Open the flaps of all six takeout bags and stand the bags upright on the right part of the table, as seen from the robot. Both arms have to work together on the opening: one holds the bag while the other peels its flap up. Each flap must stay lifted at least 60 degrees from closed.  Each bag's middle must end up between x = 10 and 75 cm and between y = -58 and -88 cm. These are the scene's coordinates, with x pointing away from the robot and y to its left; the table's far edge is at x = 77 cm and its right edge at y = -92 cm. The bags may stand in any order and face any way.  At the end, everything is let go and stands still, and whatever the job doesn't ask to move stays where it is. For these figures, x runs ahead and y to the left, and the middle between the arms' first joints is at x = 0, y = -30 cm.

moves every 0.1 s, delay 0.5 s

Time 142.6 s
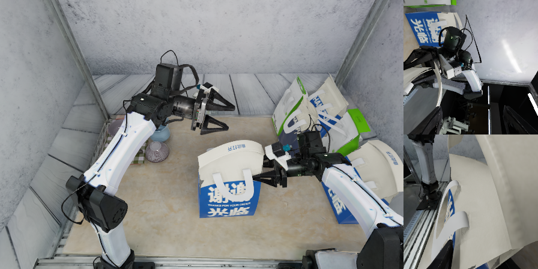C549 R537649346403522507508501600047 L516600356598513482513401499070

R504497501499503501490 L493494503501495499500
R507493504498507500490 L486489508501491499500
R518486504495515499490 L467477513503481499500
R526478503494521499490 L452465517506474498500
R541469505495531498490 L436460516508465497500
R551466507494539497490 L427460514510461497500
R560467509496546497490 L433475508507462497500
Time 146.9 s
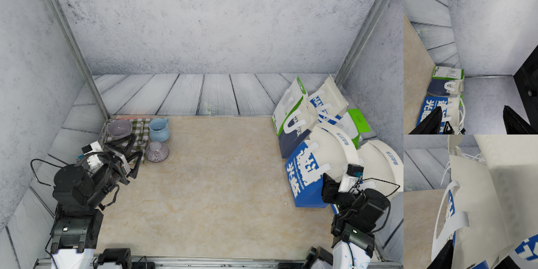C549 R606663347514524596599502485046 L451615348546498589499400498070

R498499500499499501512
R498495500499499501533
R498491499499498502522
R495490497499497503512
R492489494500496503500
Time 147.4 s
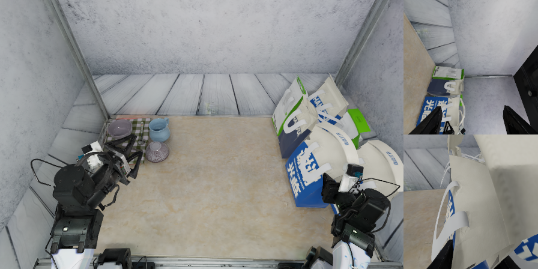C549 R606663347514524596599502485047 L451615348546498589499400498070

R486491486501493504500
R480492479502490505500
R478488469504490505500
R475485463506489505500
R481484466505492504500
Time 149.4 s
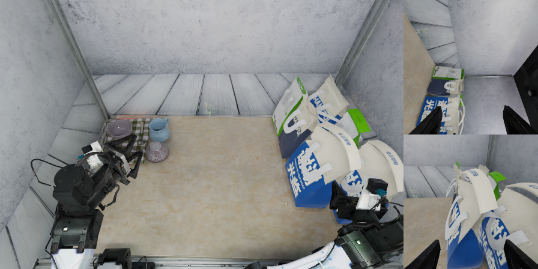C549 R605647329515513598599498485079 L451615348546498589499400498070

hold
hold
hold
hold
hold
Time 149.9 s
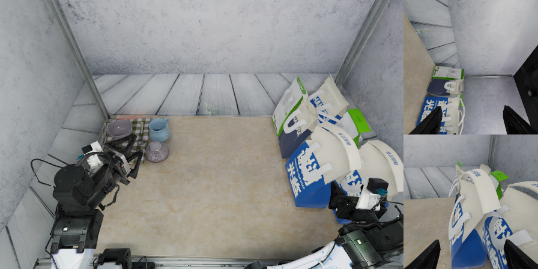C549 R604647329514514598599501486079 L451615348546498589499400498070

hold
hold
hold
hold
hold
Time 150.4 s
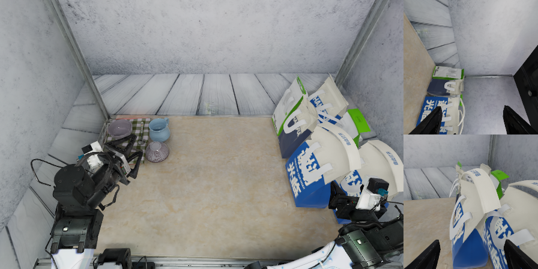C549 R604647329514514598599502486079 L451615348546498589499400498070

hold
hold
hold
hold
hold
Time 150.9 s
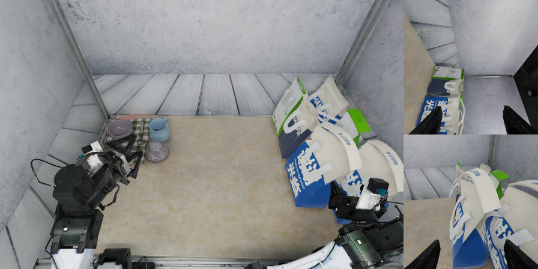C549 R604647329514514598599502486079 L451615348546498589499400498070

done
